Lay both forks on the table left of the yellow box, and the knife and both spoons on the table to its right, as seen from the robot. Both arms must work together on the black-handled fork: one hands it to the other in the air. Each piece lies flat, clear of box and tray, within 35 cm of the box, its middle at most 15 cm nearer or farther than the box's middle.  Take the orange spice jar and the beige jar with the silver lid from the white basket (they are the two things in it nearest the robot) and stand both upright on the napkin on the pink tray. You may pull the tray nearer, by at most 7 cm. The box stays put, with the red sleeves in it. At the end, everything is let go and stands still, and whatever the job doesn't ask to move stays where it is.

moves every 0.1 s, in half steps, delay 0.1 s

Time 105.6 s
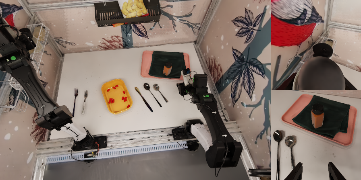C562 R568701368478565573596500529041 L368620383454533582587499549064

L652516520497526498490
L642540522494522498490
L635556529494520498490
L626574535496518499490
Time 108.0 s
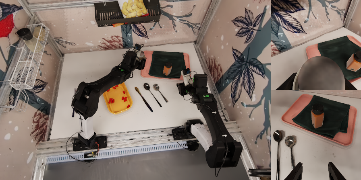C562 R568701368478565573596500529041 L510688411543539582589499454064

L644570534511532495490
L617584524507526498490
L590596516506522499490
L552596506504514501490
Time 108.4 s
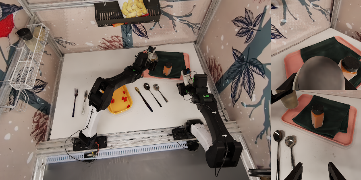C562 R568701368478565573596500529041 L530699416555536575581498441064

L530584507504508501490
L516562505506504499490
L513550502507502498490
L510548500506502499490
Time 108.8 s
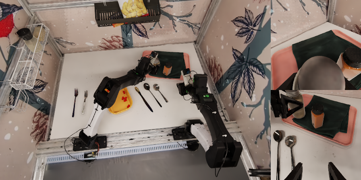C562 R568701368478565573596500529041 L534709417558536573579499438064

L508556499
L506564495
L503568492
L503562492
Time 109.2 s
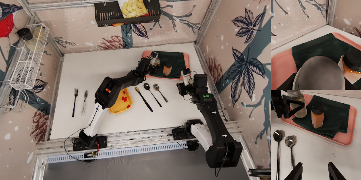C562 R568701368478565573596500529041 L535710418559532574579499438064

L502556491
L502552491
L502552491
L502552491496502505490
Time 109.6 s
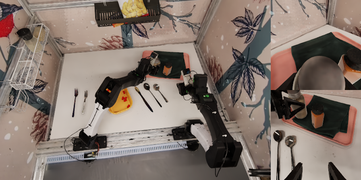C562 R568701368478565573596500529041 L535711418559532574579499438064

L502554491496502505490
L502550491496502505524
L503536492496502505524
L504514495499502502521
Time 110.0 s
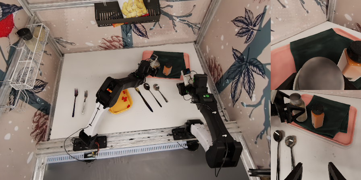C562 R568701368478565573596500529041 L535716418559533574578499438076

L501514496
L496522495494500505500
L494526495492500507500
L495524496492500507500
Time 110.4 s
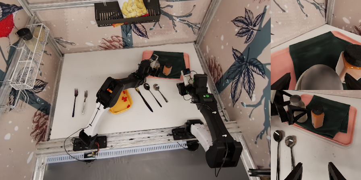C562 R568701368478565573596500529041 L536714418560530574578500437087

L495524496492500507500
L495522496494500505500
L497516498
L498510499
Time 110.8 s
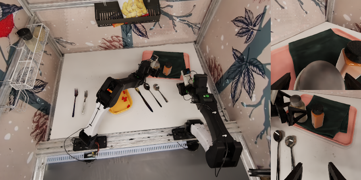C562 R568701368478565573596500529041 L536716417559533574578500437087

L498508499
L498506499
L497504500
hold
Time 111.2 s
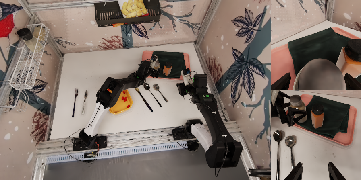C562 R568701368478565573596500529041 L535717417559534573578500437087

hold
hold
L486492485
L474482471
L456456448
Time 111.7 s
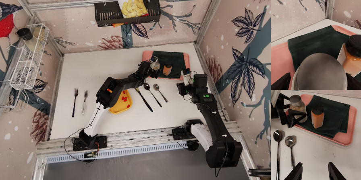C562 R568701368478565573596500529041 L534721415558537572578500437087

L449394441509498492500
L451322439515500486500
L453290443518500486500
L447296437512500491500
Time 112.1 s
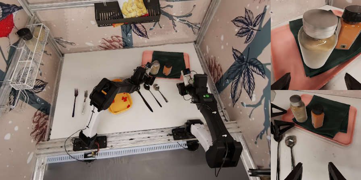C562 R568701368478565573596500529041 L524720403556544570578499437087

L438326425501500498500
L432368418492498507500
L430402416487500511500
L439436428487498511500
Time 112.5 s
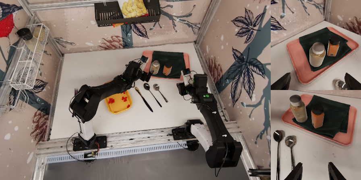C562 R568701368478565573596500529041 L516693393558541571578499437087

L449458441488500509500
L468476462492500507500
L479484477
L488480486
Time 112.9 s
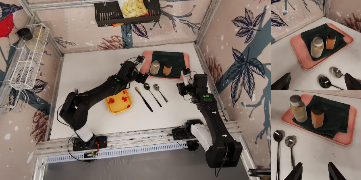C562 R568701368478565573596500529041 L510688385556547568578499437087

L490474490
L493466492
L495464494505500496500
L496464495506500495500
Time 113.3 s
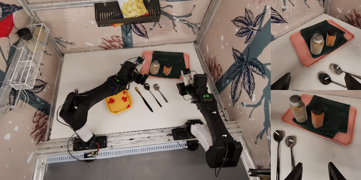C562 R568701368478565573596500529041 L509689384555550567578500437087

L497470498505498496500
L498484499
L499496502
hold
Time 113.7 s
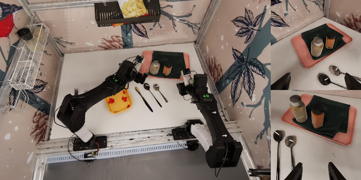C562 R568701368478565573596500529041 L509685384556547568578500437087

hold
hold
hold
hold
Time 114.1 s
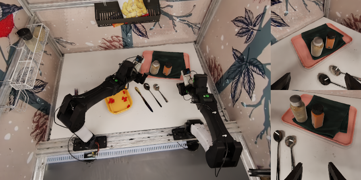C562 R568701368478565573596500529041 L509685384556547568578500437087

hold
hold
hold
hold
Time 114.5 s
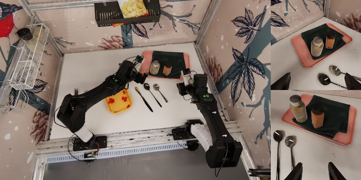C562 R568701368478565573596500529041 L509685384556547568578500437087

hold
hold
hold
hold
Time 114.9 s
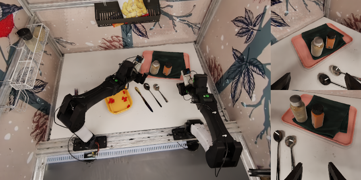C562 R568701368478565573596500529041 L508685384555547569578500437087

done
